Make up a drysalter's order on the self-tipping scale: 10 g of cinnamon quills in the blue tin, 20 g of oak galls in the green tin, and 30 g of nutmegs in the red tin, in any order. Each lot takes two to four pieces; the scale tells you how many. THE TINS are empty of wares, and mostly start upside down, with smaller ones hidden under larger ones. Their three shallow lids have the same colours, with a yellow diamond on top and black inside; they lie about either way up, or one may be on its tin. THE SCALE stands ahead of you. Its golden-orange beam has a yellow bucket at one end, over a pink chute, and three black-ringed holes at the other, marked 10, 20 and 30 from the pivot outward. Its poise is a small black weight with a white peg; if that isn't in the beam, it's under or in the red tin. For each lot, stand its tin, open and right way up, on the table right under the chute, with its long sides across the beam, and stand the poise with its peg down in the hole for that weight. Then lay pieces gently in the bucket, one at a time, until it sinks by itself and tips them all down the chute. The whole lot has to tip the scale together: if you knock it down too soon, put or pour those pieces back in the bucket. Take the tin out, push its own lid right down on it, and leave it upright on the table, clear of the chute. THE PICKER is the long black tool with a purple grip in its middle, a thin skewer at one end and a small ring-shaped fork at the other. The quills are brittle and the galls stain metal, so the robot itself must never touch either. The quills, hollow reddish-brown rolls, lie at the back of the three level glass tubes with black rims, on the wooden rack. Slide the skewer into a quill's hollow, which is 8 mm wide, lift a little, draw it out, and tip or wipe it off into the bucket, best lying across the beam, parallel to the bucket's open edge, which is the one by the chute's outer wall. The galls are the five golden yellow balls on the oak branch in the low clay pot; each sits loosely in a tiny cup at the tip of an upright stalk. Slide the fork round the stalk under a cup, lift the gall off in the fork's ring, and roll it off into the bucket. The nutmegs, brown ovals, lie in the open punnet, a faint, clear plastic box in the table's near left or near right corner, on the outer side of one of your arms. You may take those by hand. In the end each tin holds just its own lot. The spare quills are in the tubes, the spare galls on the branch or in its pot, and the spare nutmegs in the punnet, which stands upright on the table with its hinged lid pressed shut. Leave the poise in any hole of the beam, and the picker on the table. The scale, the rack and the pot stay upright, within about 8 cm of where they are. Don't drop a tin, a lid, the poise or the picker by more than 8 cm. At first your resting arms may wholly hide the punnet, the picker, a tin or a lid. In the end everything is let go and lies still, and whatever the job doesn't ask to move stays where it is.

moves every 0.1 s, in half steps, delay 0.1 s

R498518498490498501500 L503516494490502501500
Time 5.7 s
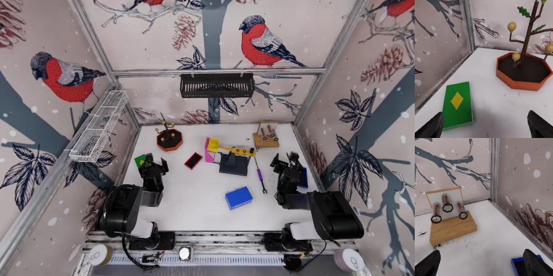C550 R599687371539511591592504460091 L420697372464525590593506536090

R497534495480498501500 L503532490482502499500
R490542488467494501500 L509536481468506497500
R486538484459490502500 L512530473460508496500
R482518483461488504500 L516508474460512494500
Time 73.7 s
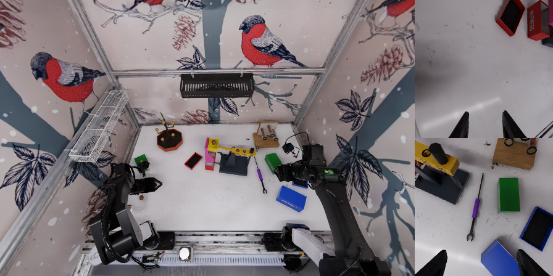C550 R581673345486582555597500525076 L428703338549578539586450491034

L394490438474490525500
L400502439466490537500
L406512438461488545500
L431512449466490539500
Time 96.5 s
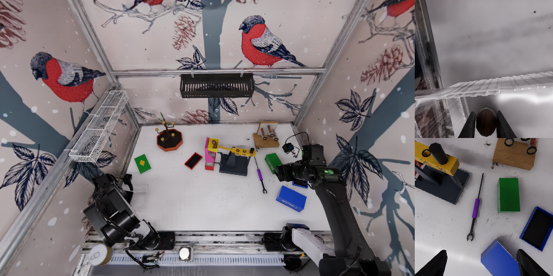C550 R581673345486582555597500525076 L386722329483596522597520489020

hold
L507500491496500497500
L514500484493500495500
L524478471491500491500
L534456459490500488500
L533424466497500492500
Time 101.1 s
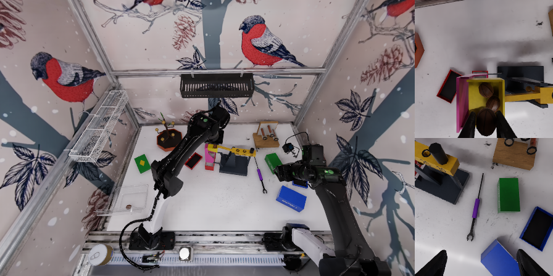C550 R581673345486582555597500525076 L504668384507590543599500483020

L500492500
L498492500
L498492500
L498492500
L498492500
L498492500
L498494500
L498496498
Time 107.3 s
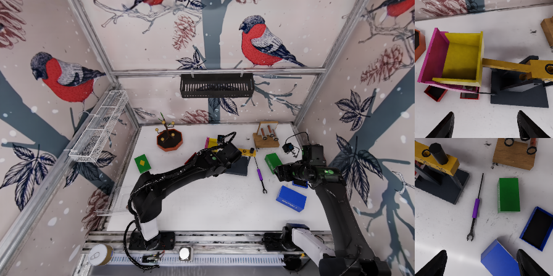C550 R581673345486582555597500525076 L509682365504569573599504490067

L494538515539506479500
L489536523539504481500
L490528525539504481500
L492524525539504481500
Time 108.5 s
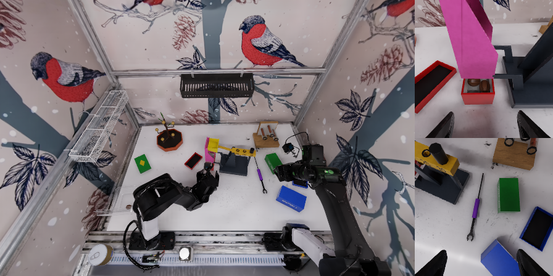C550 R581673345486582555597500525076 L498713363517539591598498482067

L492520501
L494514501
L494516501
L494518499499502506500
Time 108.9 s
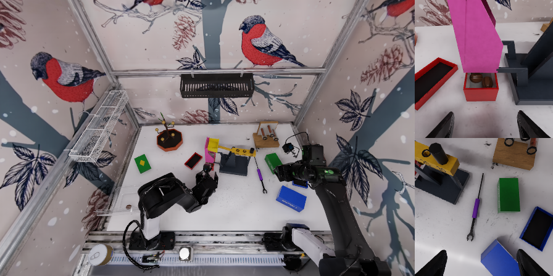C550 R581673345486582555597500525076 L497713363517537591598498483067

L494520499499502506500
L494520499499502506500
L496516501
L498506502
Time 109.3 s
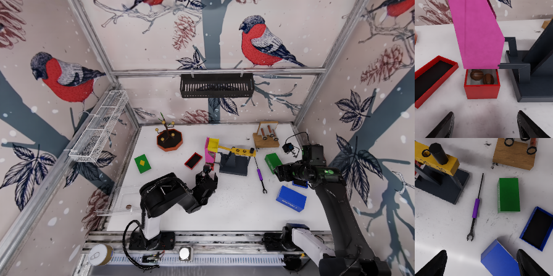C550 R581673345486582555597500525076 L497715362517538591598500482067

hold
hold
hold
hold
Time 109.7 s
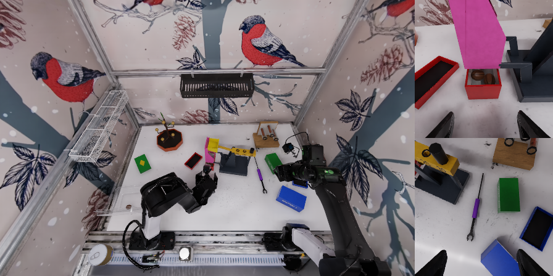C550 R581673345486582555597500525076 L497715363517537591598500482067

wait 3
L502504502
L503504507
L508508527500502502500
L515508551
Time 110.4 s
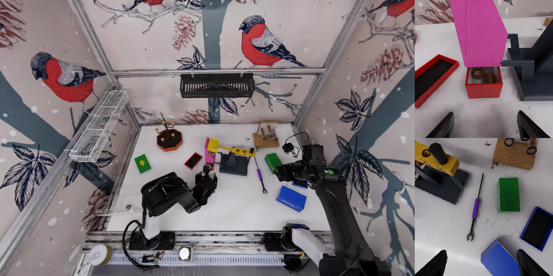C550 R581673345486582555597500525076 L496716363516539591598501482067

L518508569
L521504576503500496500
L520500559
L520496543503500496500
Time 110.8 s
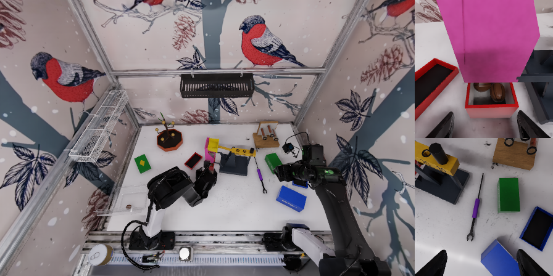C550 R581673345486582555597500525076 L496720374514539591599501484067

L517494525
L514492514
L509494509
L507494507
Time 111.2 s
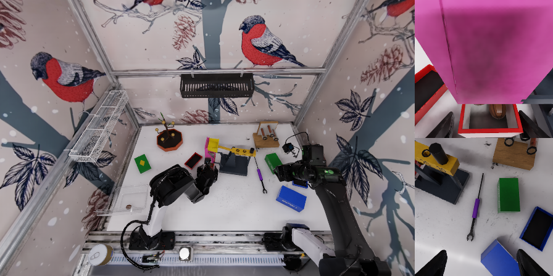C550 R581673345486582555597500525076 L498720377515539591599501484067

L507494507
L507494507
L507494507
L507496505
L504498503
hold
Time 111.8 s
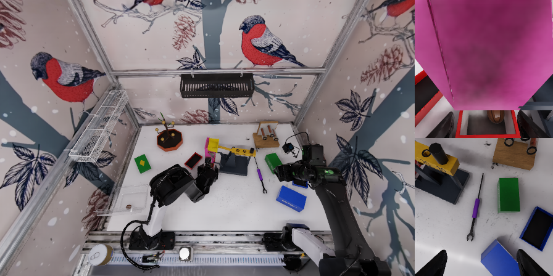C550 R581673345486582555597500525076 L498719377515538591599500483067

hold
hold
hold
hold
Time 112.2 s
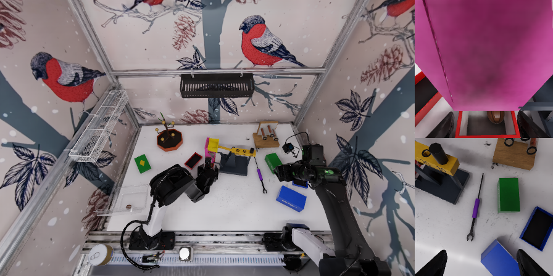C550 R581673345486582555597500525076 L498719377515539591599501483067

hold
L502500500500498498477
L502500500500498498477
L500500500500498498487
L498500500500498500493
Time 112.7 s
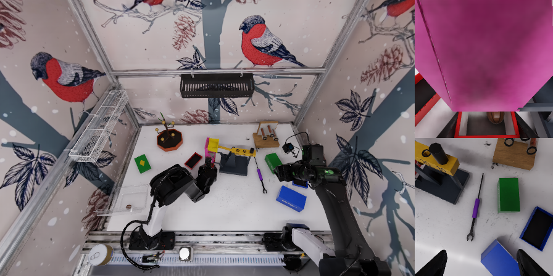C550 R581673345486582555597500525076 L498719378515539591599500483052

L498500500500498500493
L500500500500500500493
L498500500
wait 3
L498498500500498500490
L498494500
L496490485502496498490
L494486471
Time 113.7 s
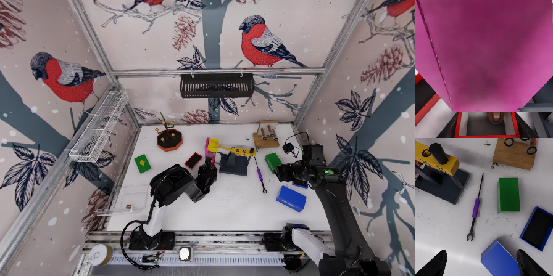C550 R581673345486582555597500525076 L498719378515538591599500484052

L487486452503494496490
L485486435
L482488431
L482488433
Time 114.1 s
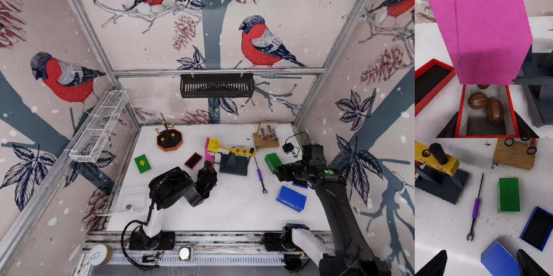C550 R581673345486582555597500525076 L497719369514539591599500485052

L482488433
L484488433
L492486432500506498490
L496484433500516500490
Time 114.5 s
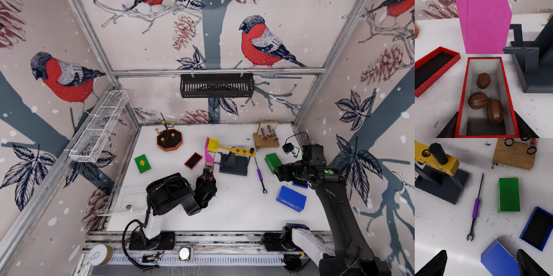C550 R581673345486582555597500525076 L496719358515538591599501483052

L498474433500536502490
L500464431497554504490
L528452431500572502490
L562444432500586498490
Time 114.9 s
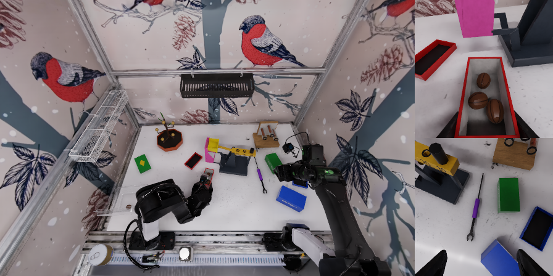C550 R581673345486582555597500525076 L493717347531543585593503464052

L603444432505590495490
L624448425505594493490
L629462418505588493490
L632462416507582491490
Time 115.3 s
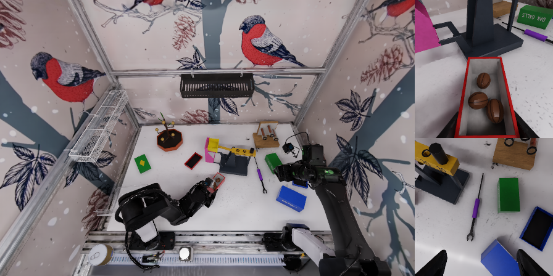C550 R581673345486582555597500525076 L506713338562544565572501431052

L620458425510570485490
L602464436510558485490
L575476460511540483490
L559480480513528480490
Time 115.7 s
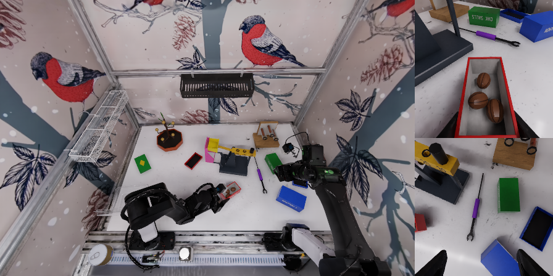C550 R581673345486582555597500525076 L520713329578543546551500414052

L540496492511516481490
L529504496511510483490
L523496497509508483490
L517498494506506489490
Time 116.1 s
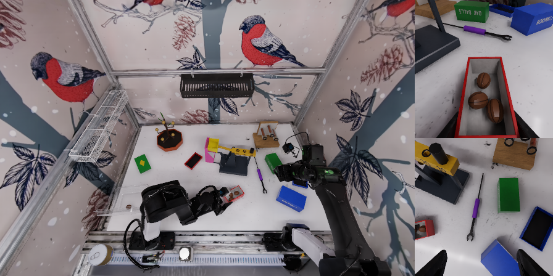C550 R581673345486582555597500525076 L523719329580541543547500412052

L511498492503506494490
L507500491502506498490
L505500491500506498490
L505500491500506498490
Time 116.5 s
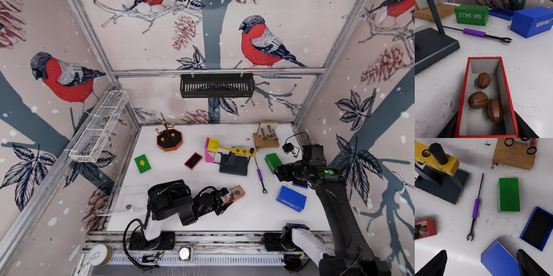C550 R581673345486582555597500525076 L523719329581539543547500412052

L505500491500506498490
L505498491500506500490
L505498491500506500490
L506498489500506500490
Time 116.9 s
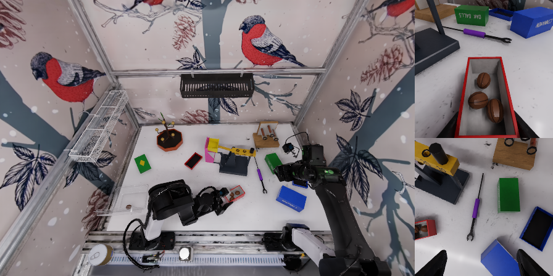C550 R581673345486582555597500525076 L523719329581539543547500412052

L505498491500506500490
L505498491500506500490
L503500492
L503500494
L503498496
L501498496
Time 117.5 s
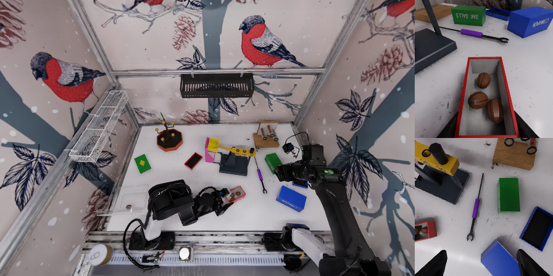C550 R581673345486582555597500525076 L524719328582539542545500411052

L500500498
hold
hold
hold
L498500502500500500519
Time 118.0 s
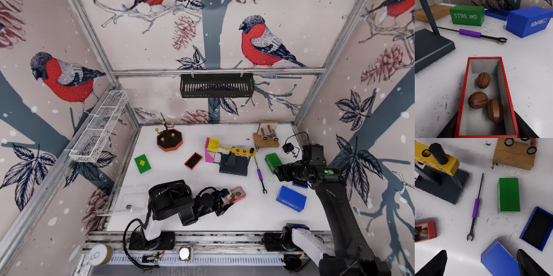C550 R581673345486582555597500525076 L524719327582539541545500411052

L498500502500500500519
L496506501500498502514
L492510501499498506500
L488504502497496510500
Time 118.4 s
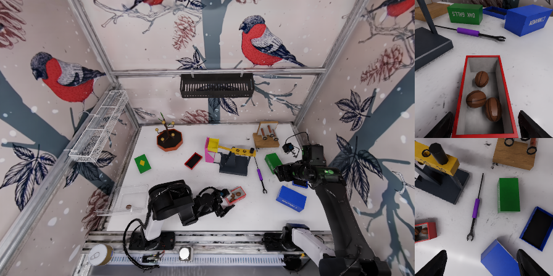C550 R581673345486582555597500525076 L524720327582540540544499410069

L482494501494494515500
L471466508492484513500
L460446514490474511500
L426450520486452512500
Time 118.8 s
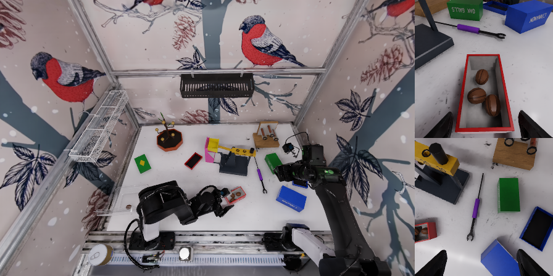C550 R581673345486582555597500525076 L522714326580544540546498411069

L392468521480434515500
L364486518476424515500
L348494518476416515500
L344496518476416513500
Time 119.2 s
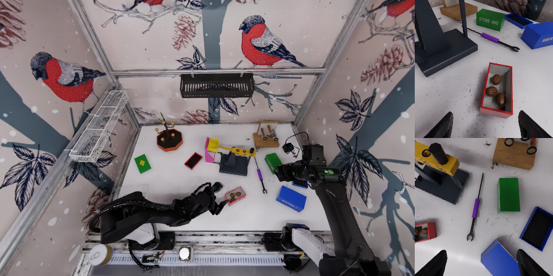C550 R581673345486582555597500525076 L509703327567548557568491427069

L346496514478418509500
L344496514481420507482
L347494512481422507482
L347486512483422506490
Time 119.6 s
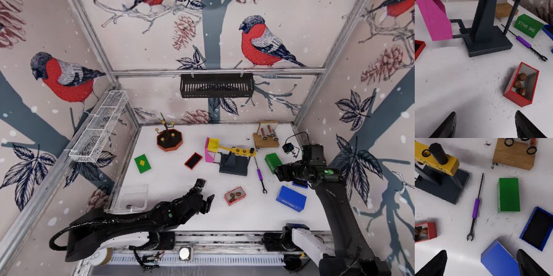C550 R581673345486582555597500525076 L491698327547554570588483455052

L349472512487422504500
L347460510490422503500
L344456505490420503500
L336452500490418503500
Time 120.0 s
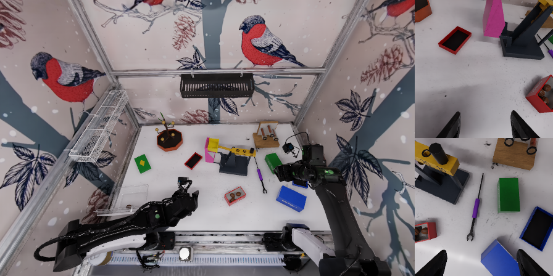C550 R581673345486582555597500525076 L473691328525559577596477486052

L329448495492416503500
L322444486491414505500
L321440478491412505500
L326438471491410507500
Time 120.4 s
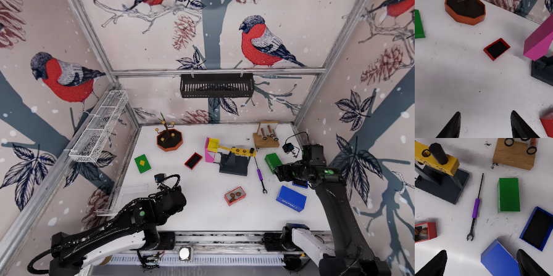C550 R581673345486582555597500525076 L452682327498564577592472526052

L333438465491410507500
L346446459489412508500
L359452455487414508500
L376462449485418508500
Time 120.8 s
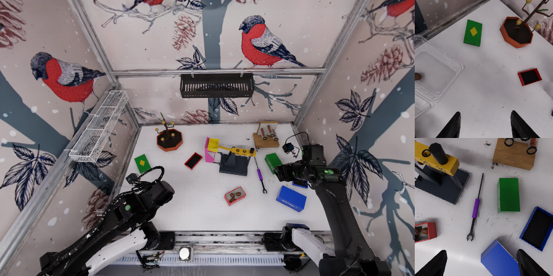C550 R581673345486582555597500525076 L431672323467569565570471566052

L386470447485422506500
L397480442483426506500
L401488441483426504500
L410494438485432504500
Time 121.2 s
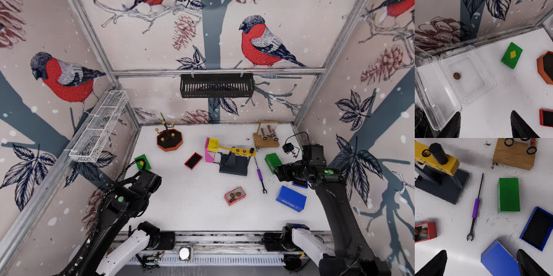C550 R581673345486582555597500525076 L414669317445573541534475591052

L416500437487436504500
L432504440489450504500
L444506443491460505500
L462506456491474505500
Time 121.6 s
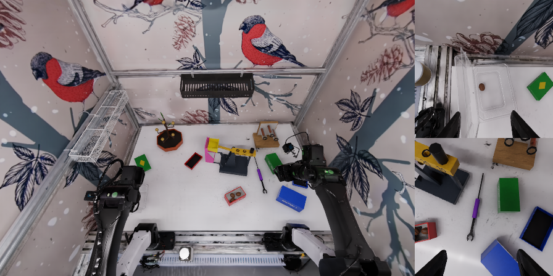C550 R581673345486582555597500525076 L402669307435574517500478598052

L473508464491480505500
L485504478491490505500
L490504484493496505500
L492500487493498505500
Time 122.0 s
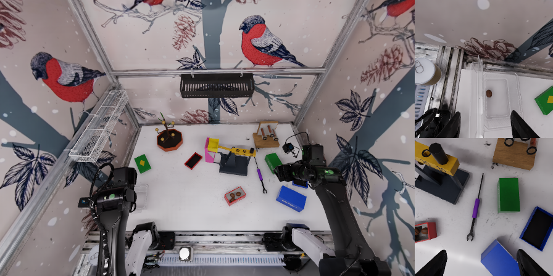C550 R581673345486582555597500525076 L400670304434575511493479598052

L494500487493498505500
L494500487493498505500
L494500487493496505500
L494500487493496505500
L494498489495498505500
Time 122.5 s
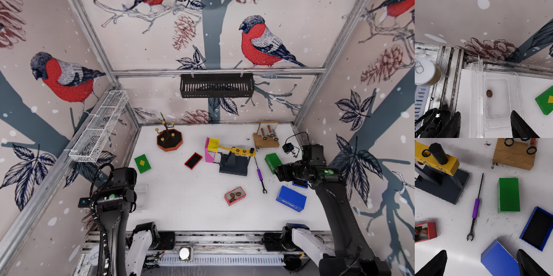C550 R581673345486582555597500525076 L400671304434575511493480598052

L493498491495498505500
L495498493497498506500
L497498495
L498498498
